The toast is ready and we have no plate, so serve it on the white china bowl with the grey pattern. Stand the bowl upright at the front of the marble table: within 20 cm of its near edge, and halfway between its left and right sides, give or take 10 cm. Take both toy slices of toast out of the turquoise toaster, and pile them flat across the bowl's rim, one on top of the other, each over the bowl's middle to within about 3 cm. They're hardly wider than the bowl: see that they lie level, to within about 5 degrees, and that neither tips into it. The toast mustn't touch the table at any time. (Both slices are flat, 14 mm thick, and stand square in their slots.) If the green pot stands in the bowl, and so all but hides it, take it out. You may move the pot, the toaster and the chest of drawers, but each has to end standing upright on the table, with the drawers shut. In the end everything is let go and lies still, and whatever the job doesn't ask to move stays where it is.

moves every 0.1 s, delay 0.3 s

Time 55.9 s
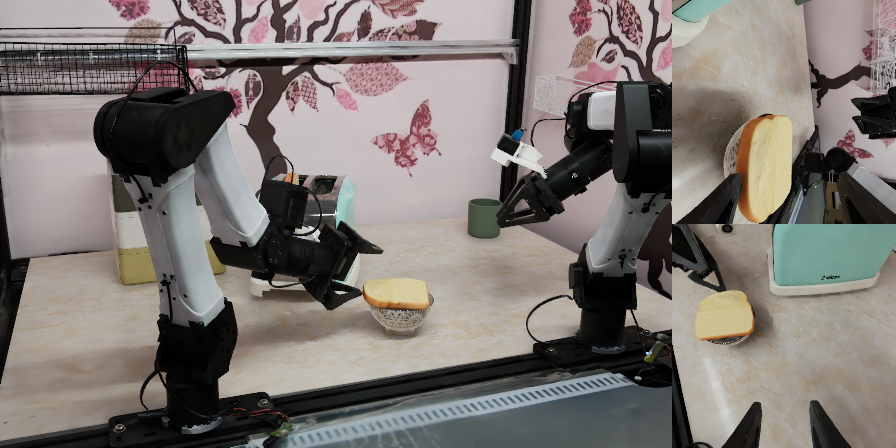C516 R568575530424563516521500598037 L513591514576534555542409499071

L476480504498507514500
L483476510498509520494
L483480512496508525494
L482485511494507528492
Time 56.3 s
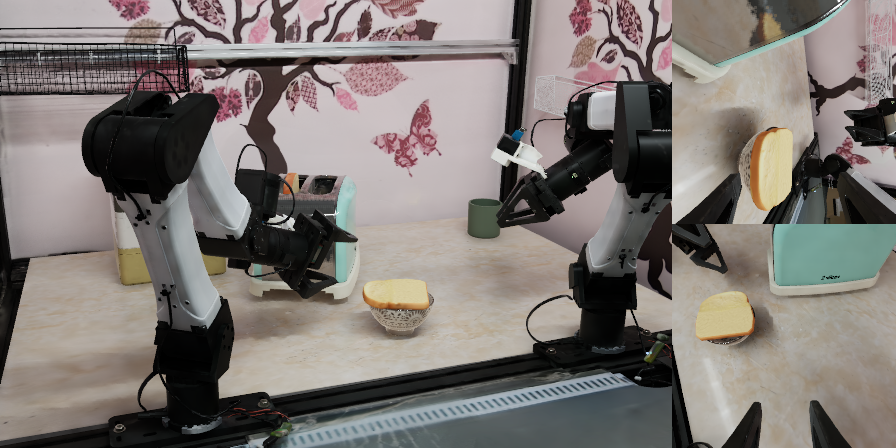C516 R568575530424563516521500598037 L502584518573536558546411497071

L480491511492506530495
L477493511491505531494
L475491511492504531500
L473489511493503531494
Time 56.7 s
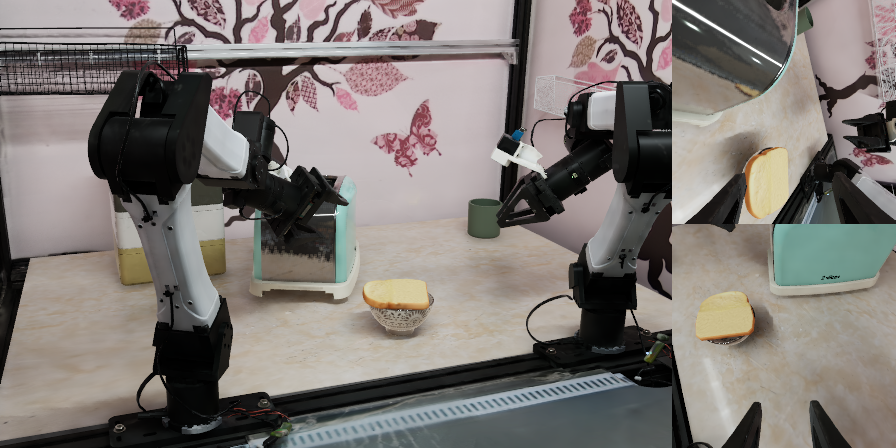C516 R568575530424563516521500598037 L498572527566550556564424492061

L472487511493503531495
L472487512493503531494
L471487513493503531500
L470490514493503531494
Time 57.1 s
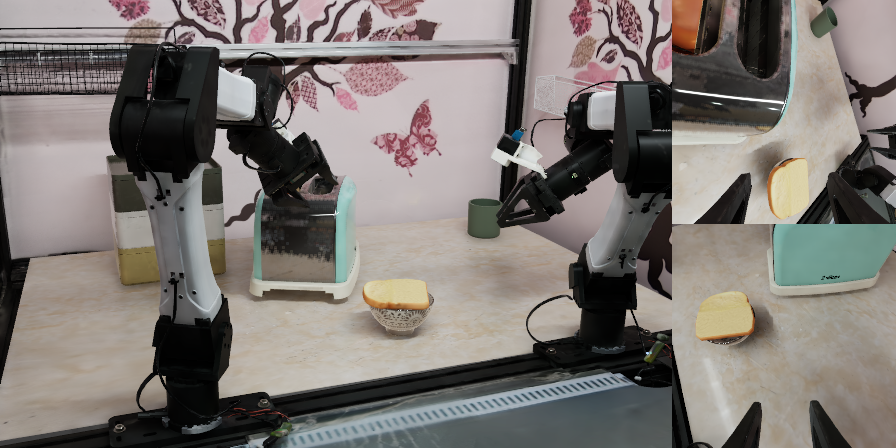C516 R568575530424563516521500598037 L492563536551567554582444491054

L470491515493503531495
L471495518493503531493
L473498519493503531500
L479503508493502523500
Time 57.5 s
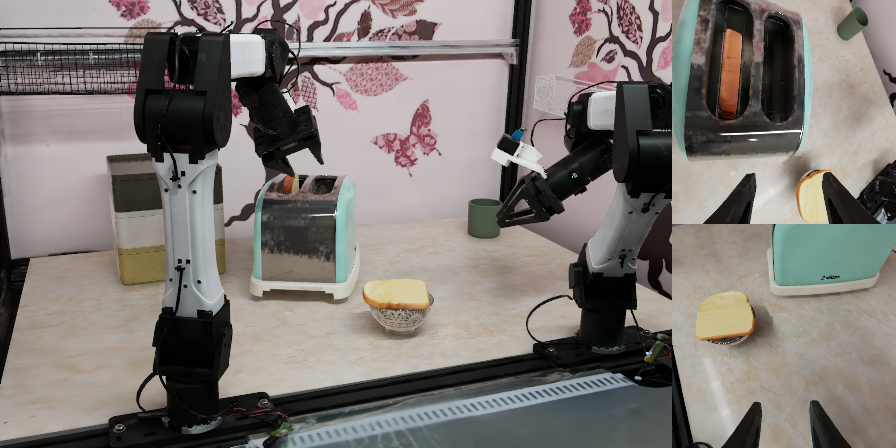C516 R568575530424563516521500598037 L486556545535577554593465490048

L483507506493502518500
L487508505493502515500
L490505511495502512500
L492506506495502509500
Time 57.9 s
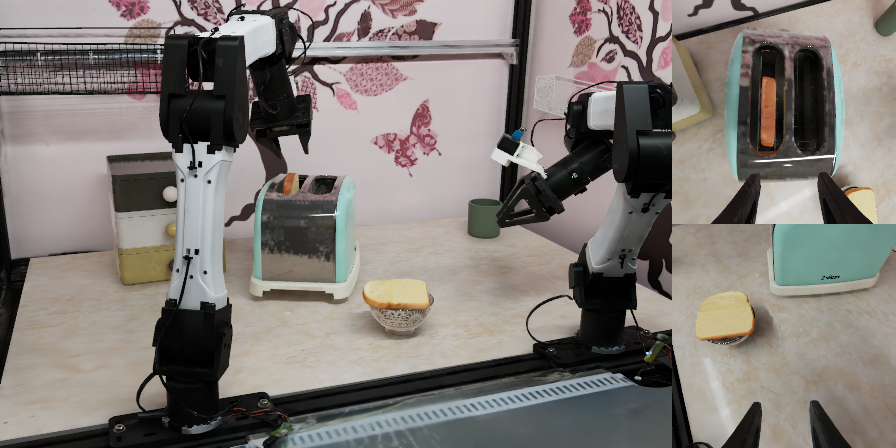C516 R568575530424563516521500598037 L479554555515584552599489490042

L494508502495501506500
L496507501495501504500
L498506503496501503500
L498507503496501503500
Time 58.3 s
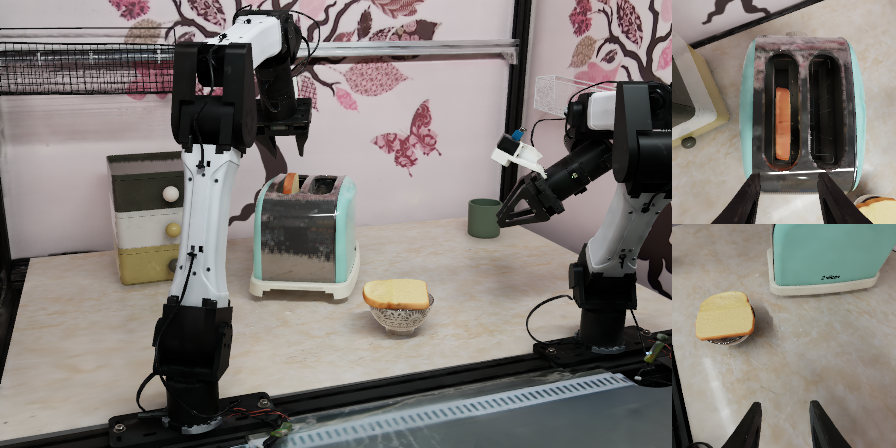C516 R568575530424563516521500598037 L477555561508586551599497489042

L498507501496501503500
L498506501496501502500
L499505501497501502500
L499505500497501502500
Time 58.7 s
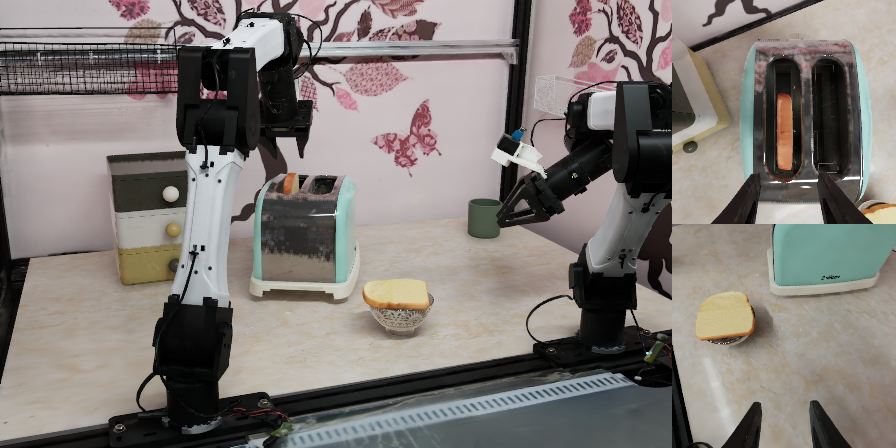C516 R568575530424563516521500598037 L477556564507586550599498488042

L499505498496501502500
L498503497497501502500
L498503495497501502500
L498503493496501502500
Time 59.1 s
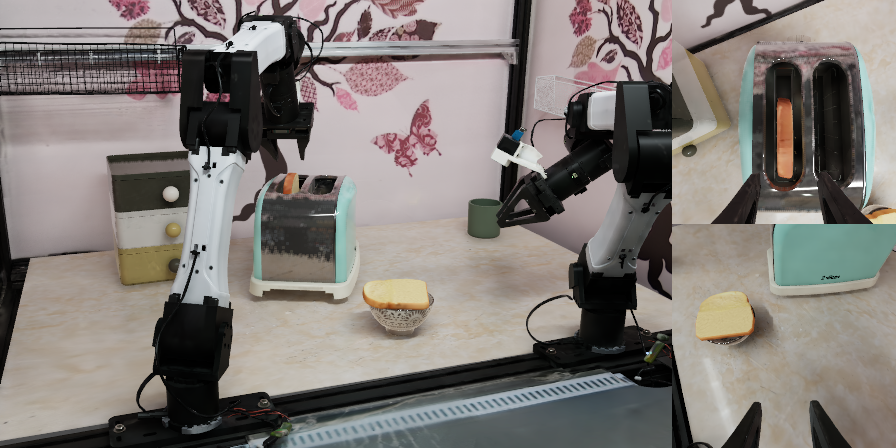C516 R568575530424563516521500598037 L478557566507586550599499488042

L498503493496501501500
L498503494496501501500
L498503495497500501500
L499503496
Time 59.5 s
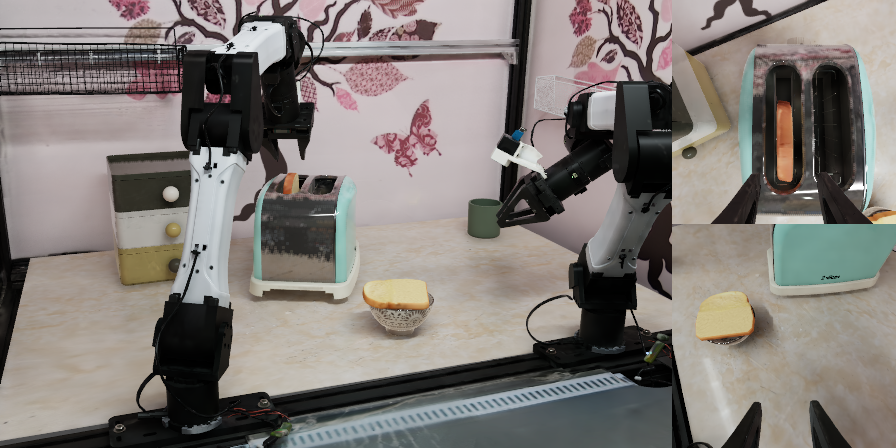C516 R568575530424563516521500598037 L478557566507586550599499488042

L499502498
hold
hold
hold
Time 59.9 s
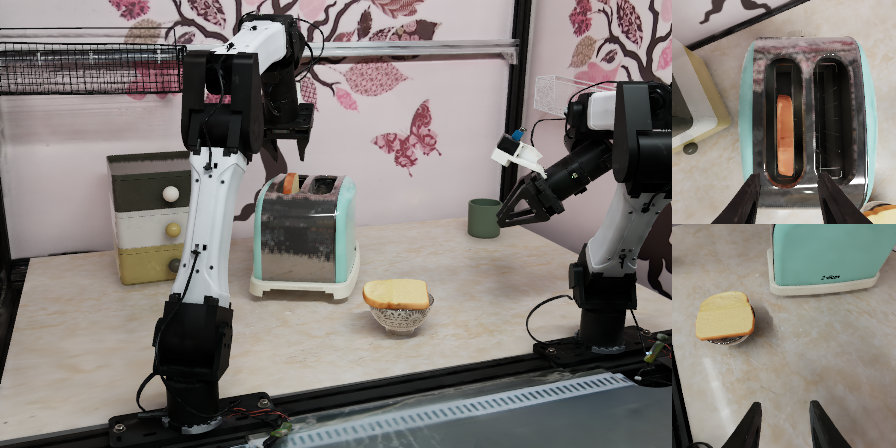C516 R568575530424563516521500598037 L478557564507588548599499487042

hold
hold
L500507505501500500490
L500514509501500500490
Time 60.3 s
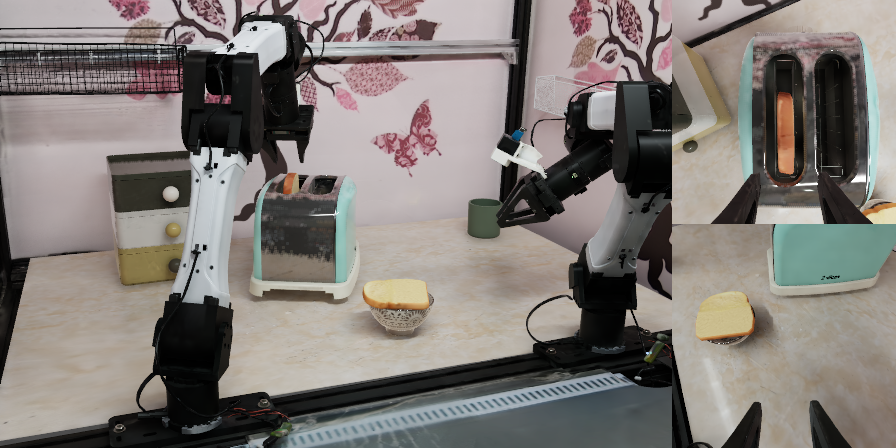C516 R568575530424563516521500598037 L477558564506588547599500488042

L500514509500500500495
L500515510501500500494
L499514511501500500494
L499513510
L499513509
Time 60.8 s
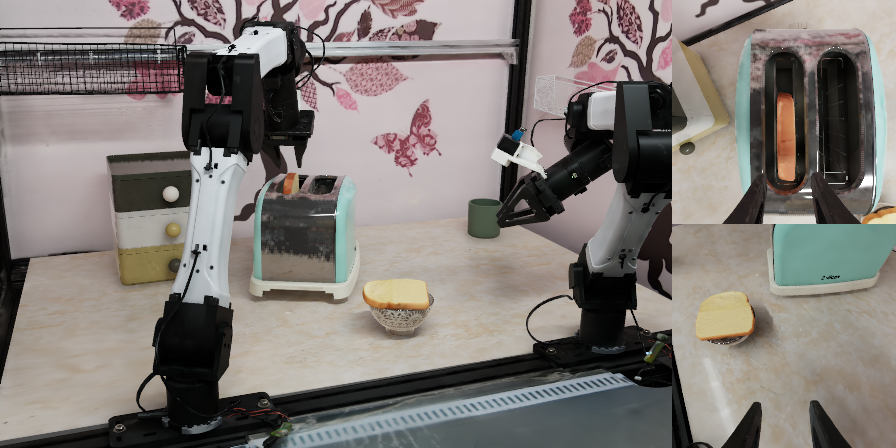C516 R568575530424563516521500598037 L478561566506588546599500488030

L499513508
L499513507
L499512508
L499512508
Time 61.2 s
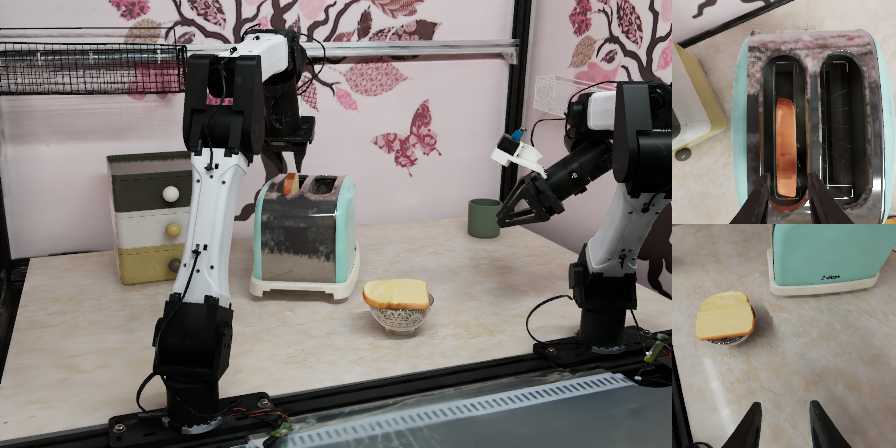C516 R568575530424563516521500598037 L478564567506588547599500488027

L499513508
L498511506
L498509505
L498507503
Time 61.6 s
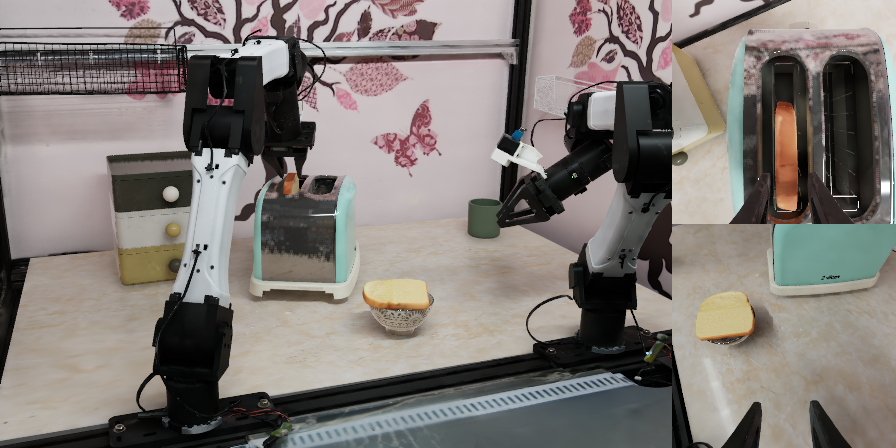C516 R568575530424563516521500598037 L478566569506588547599500487027

L498506503
L499506502
L499505502
L499504501
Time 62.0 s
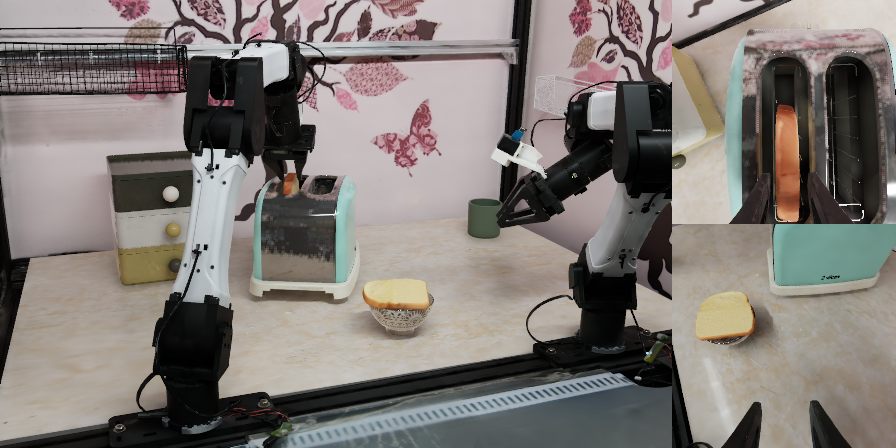C516 R568575530424563516521500598037 L478567570506588547599500488027

L499502501501500500473
L500501501501500500473
L500499500501500499491
L500498500501500500490
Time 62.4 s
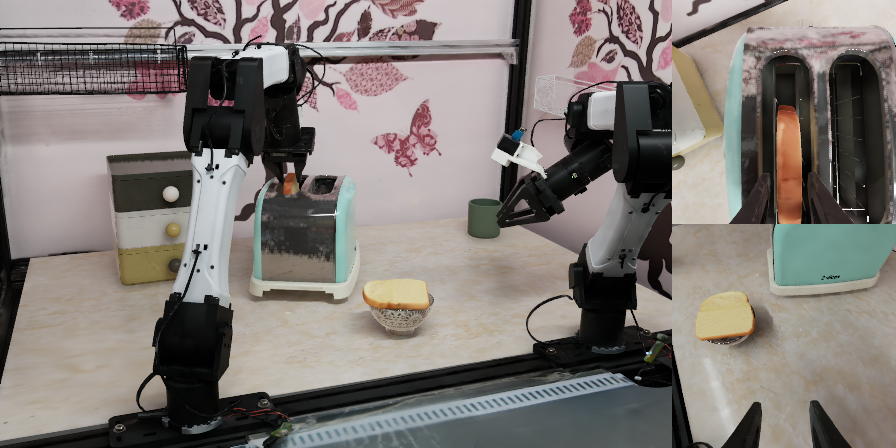C516 R568575530424563516521500598037 L478569570506588547599500488010

L500498500501500500490
L500498500
hold
hold
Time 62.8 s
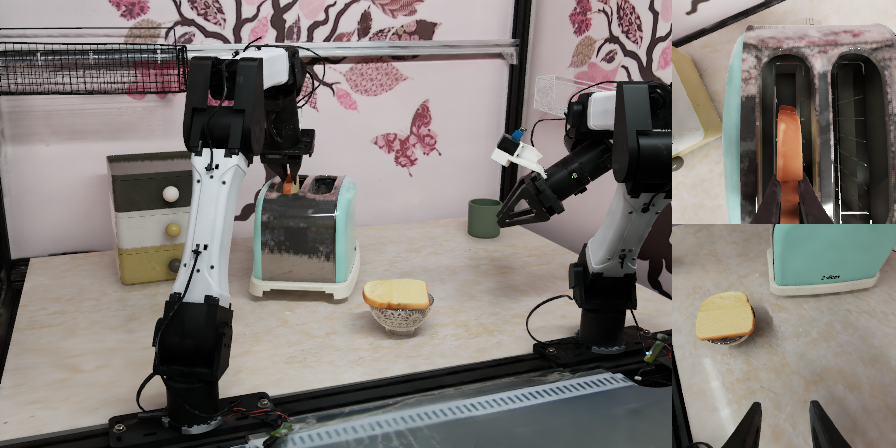C516 R568575530424563516521500598037 L478569570506588547599500488011

hold
hold
hold
hold
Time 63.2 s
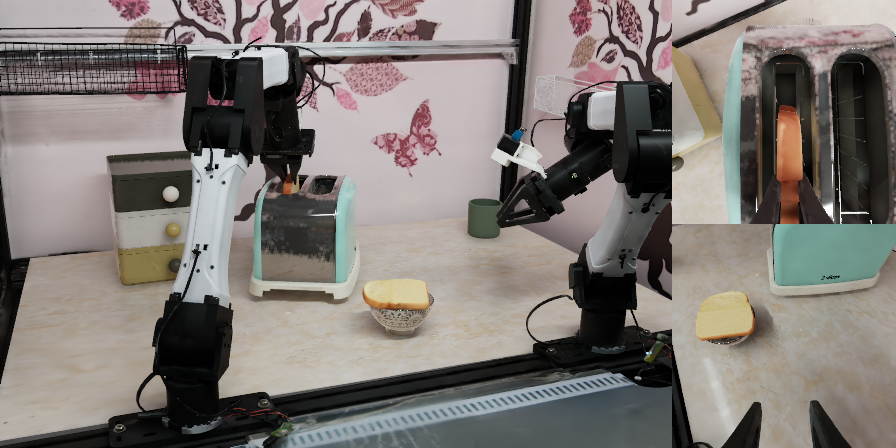C516 R568575530424563516521500598037 L478569570506588547599500488011

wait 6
L500483498503499499490
L499468496506500499490
L499448493510500498490
L499430490513500498490
L498418482515500498490
L497418474515500498490
L505435460510500494490
L513450451506500490490
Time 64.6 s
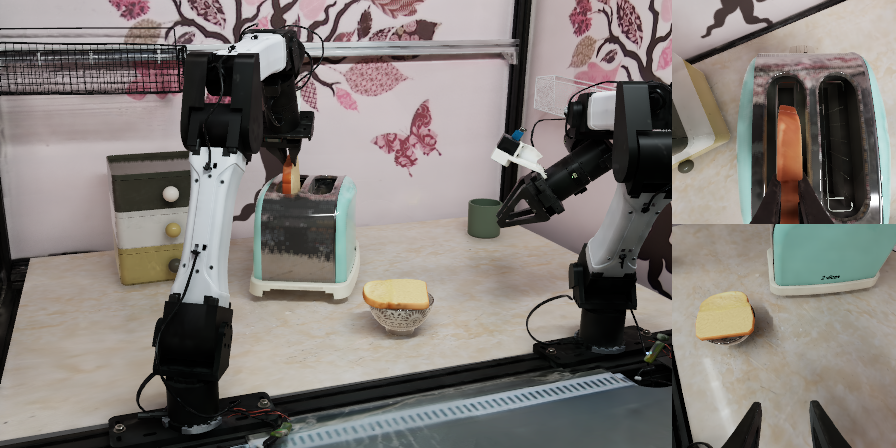C516 R568575530424563516521500598037 L477553571507581558599500488011

L521473449500500486490
L528491451495500484490
L531503456493501482490
L525506470494500485490
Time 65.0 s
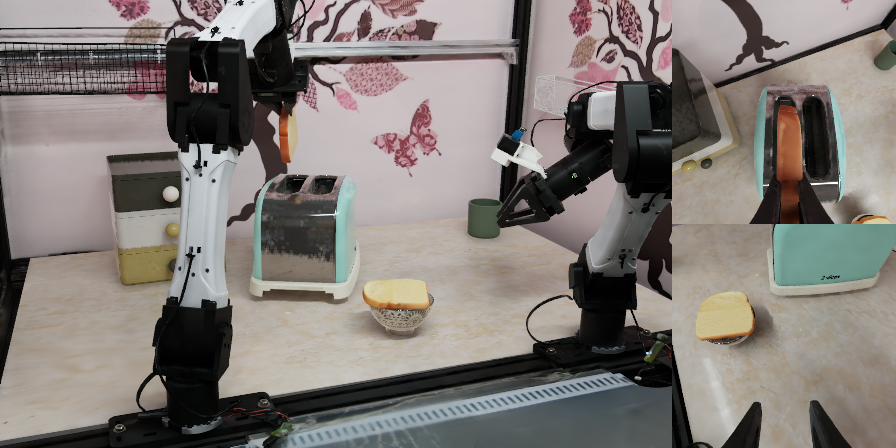C516 R568575530424563516521500598037 L478533559511572568599496489010

L525503470495500484490
L527498469497500482490
L531498463497501480490
L532501461497501478490
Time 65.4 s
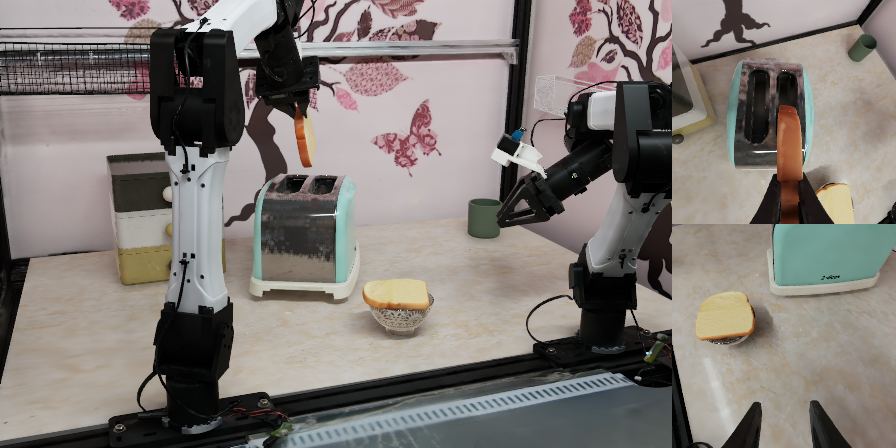C516 R568575530424563516521500598037 L485536547520575564598482490011

L531504464497500477490
L529507469497500478490
L528511474497500477490
L528515476497500476490
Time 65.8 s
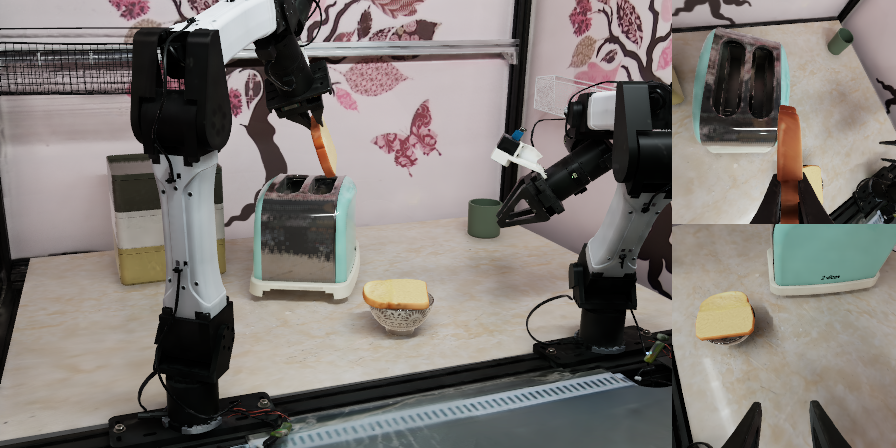C516 R568575530424563516521500598037 L493540534533573560593466491011

L526516478497500477490
L525517481498501477490
L525517484499501477490
L524522484499501477490
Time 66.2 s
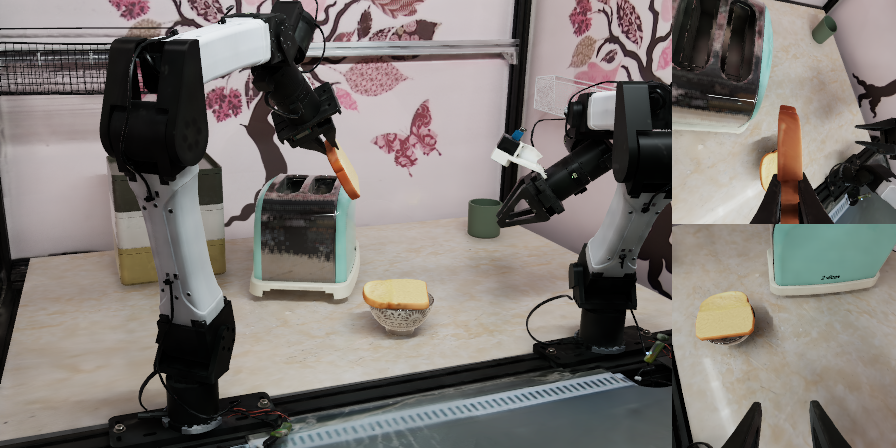C516 R568575530424563516521500598037 L499549525545569557586449495011

L520509491500501482490
L519508493500502482490
L520509493501502481490
L520523486499502480490
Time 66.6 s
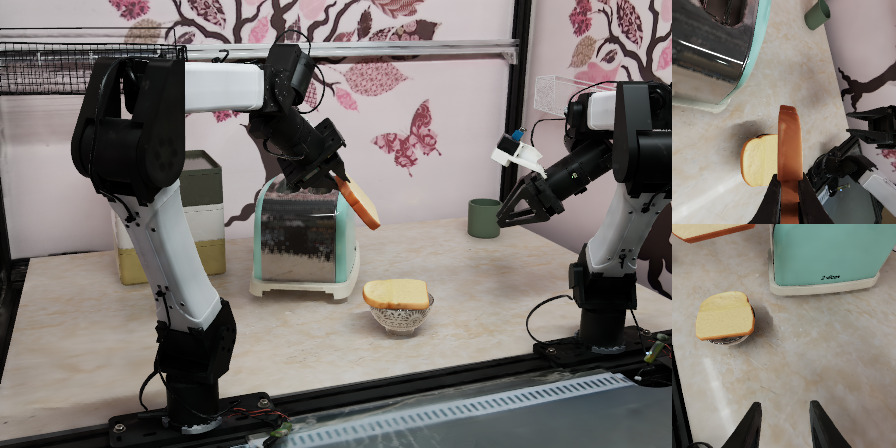C516 R568575530424563516521500598037 L504561518555563555576435499011

L518514489499502483490
L519508494501502483490
L520503499502502482490
L519509497501502483490
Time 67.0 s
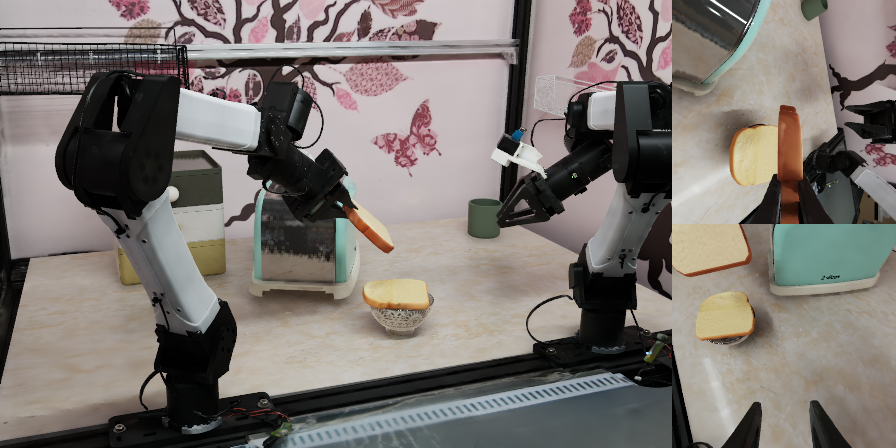C516 R568575530424563516521500598037 L507572514563557553566425502011

L517506497501502485490
L517501500502502487490
L516499501501503489490
L515500501501503490490
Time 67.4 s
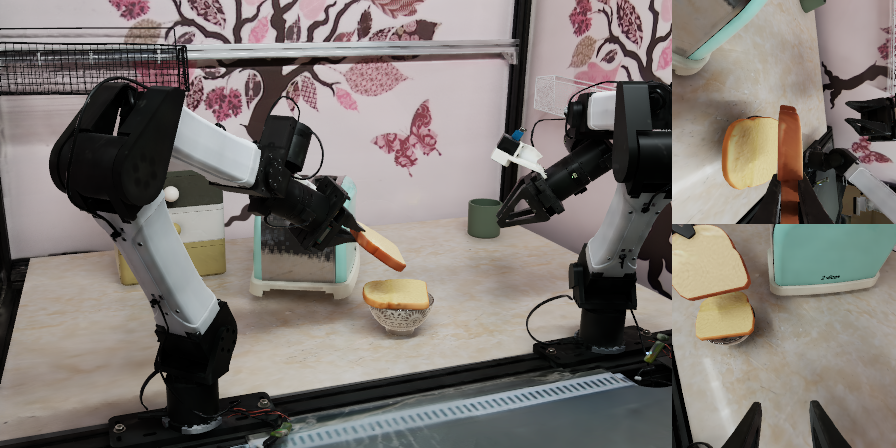C516 R568575530424563516521500598037 L510578512569549554556417503011

L513501500500503492490
L512501499500503493490
L511501500500503493490
L511502499500503494490
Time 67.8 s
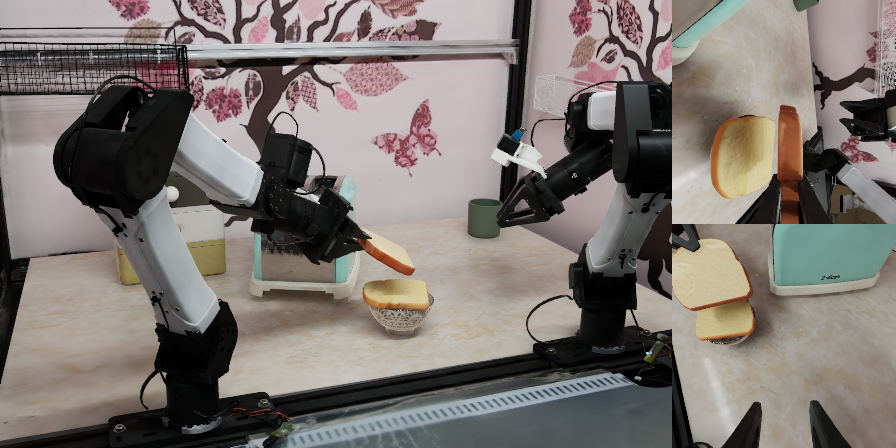C516 R568575530424563516521500598037 L513580513572543554550413502011

L510503498499503494490
L509500498499503495490
L508498499500503496490
L508497499500503497490
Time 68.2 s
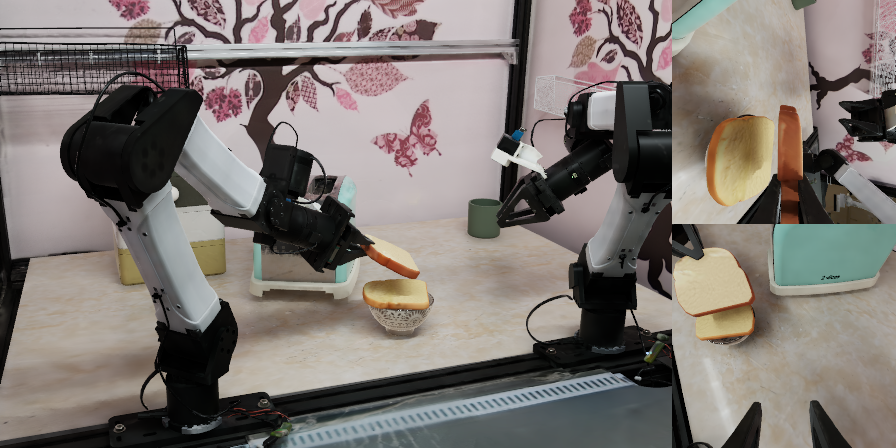C516 R568575530424563516521500598037 L514582513574540554546411502011

L507498498499503498490
L506499497499503499490
L506500497499503499490
L505499498
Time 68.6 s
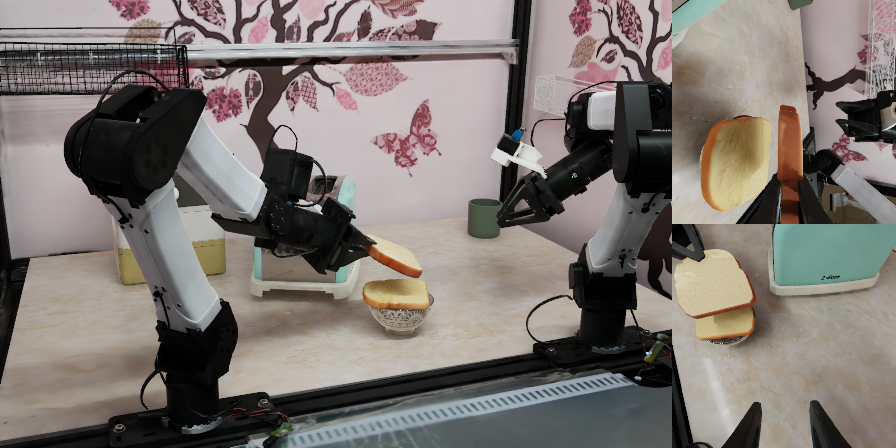C516 R568575530424563516521500598037 L515582514575538555544410502011

L503499499
L502498500
L501497501
L501497501
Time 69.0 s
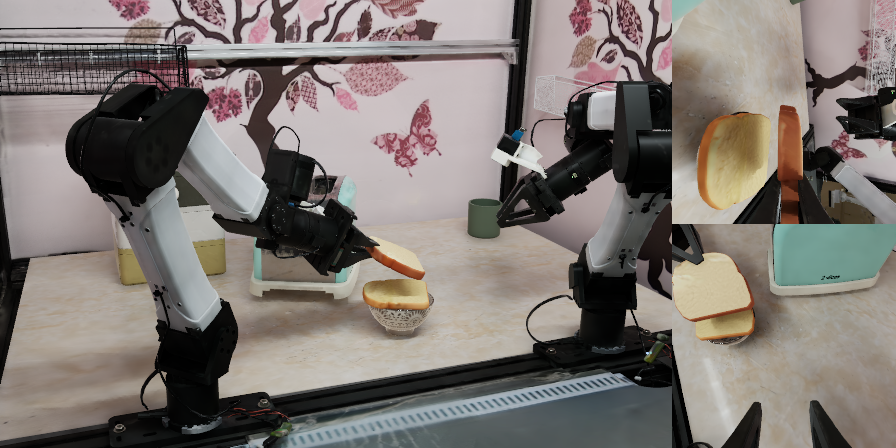C516 R568575530424563516521500598037 L516583513576538553544410502011

L501497501
L501497501
L500497501
L500497502
L500497502
L500498502
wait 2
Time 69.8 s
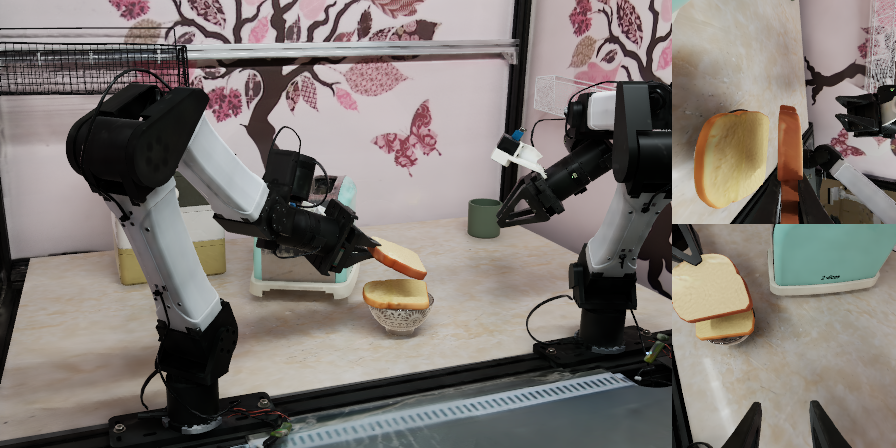C516 R568575530424563516521500598037 L516582512577537552543410501011

hold
L501507499
L502512499
L503515498
L501518497
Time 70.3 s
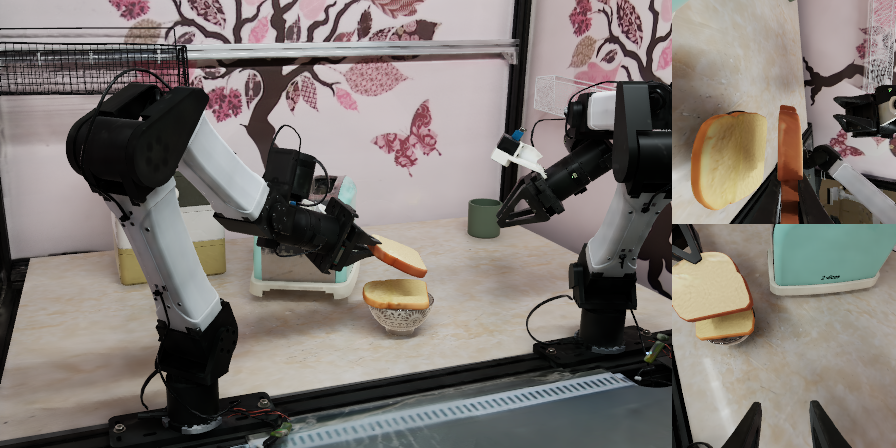C516 R568575530424563516521500598037 L516582513577537552543410501011

L500518497
L499516497
L499512497
L498512497
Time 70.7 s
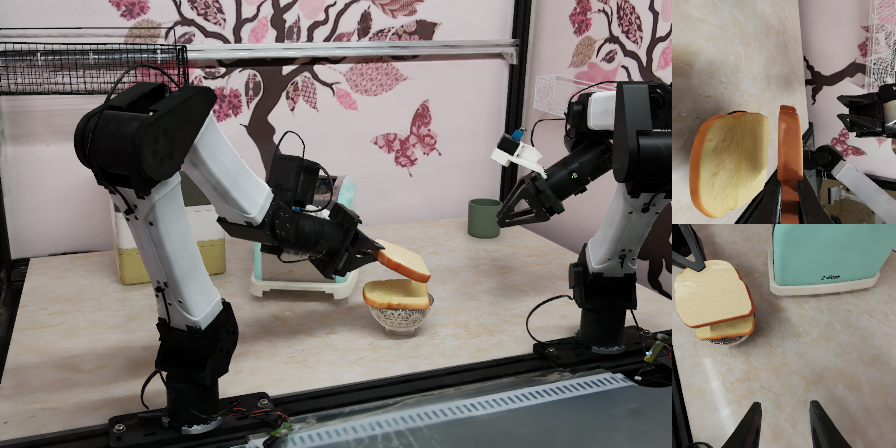C516 R568575530424563516521500598037 L518585513577537552543410501011

L498513497
L498516496
L498514496
L498510496
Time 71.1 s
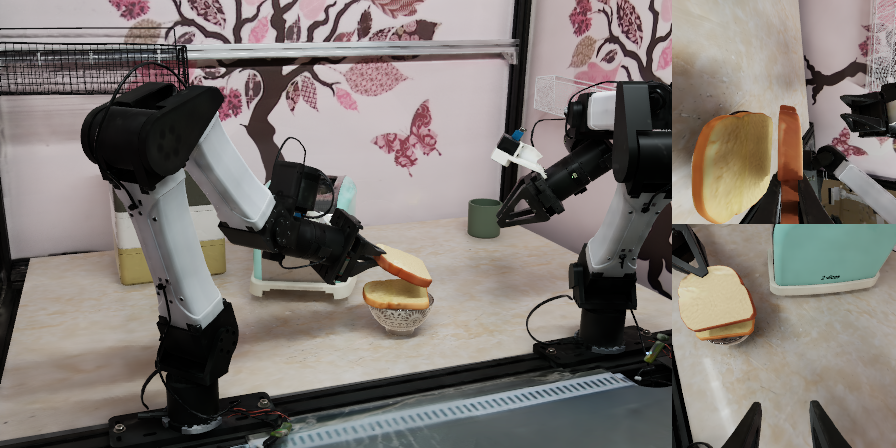C516 R568575530424563516521500598037 L518586513577536552542409500011

L497508496
L497508496
L497509495
L497509495
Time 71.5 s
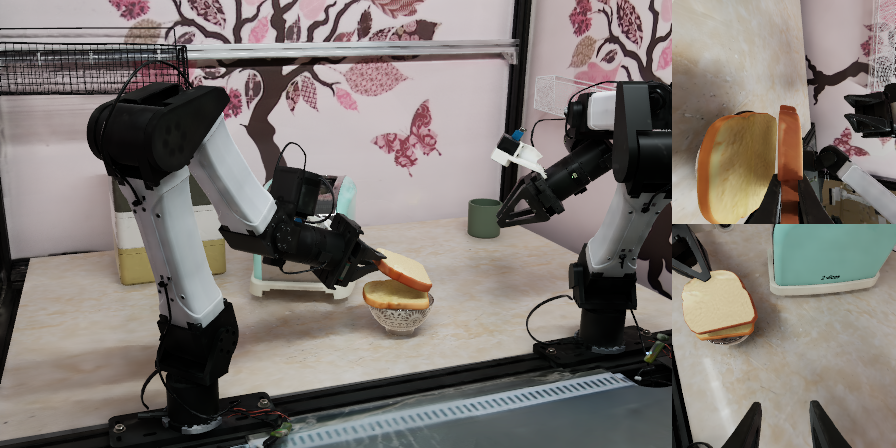C516 R568575530424563516521500598037 L519587513577536552542409500011

L497508496
L498504498
hold
hold
